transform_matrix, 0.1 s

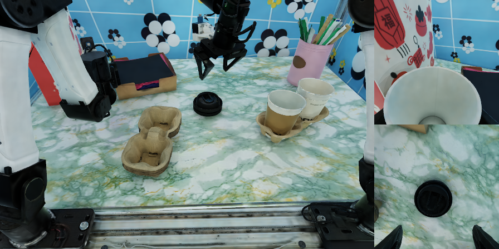R 381 -56 133, 21 17 -96, 57 -82 -2, 85. L 447 310 108, 89 44 -7, 44 -90 -4, 81. Camera -183 27 427, 75 0 -66, -2 -100 -1
right matrix: 0.797 0.568 0.207 0.381 0.544 -0.823 0.165 -0.056 0.264 -0.019 -0.964 0.133; gripper: 0.085
left matrix: 0.084 0.440 0.894 0.447 -0.007 -0.897 0.442 0.310 0.996 -0.043 -0.072 0.108; gripper: 0.081

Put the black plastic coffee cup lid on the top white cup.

right matrix: 0.827 0.560 0.051 0.379 0.558 -0.829 0.041 -0.050 0.065 -0.005 -0.998 0.105
left matrix: 0.033 0.448 0.893 0.453 0.011 -0.894 0.448 0.315 0.999 -0.004 -0.034 0.087; gripper: 0.078
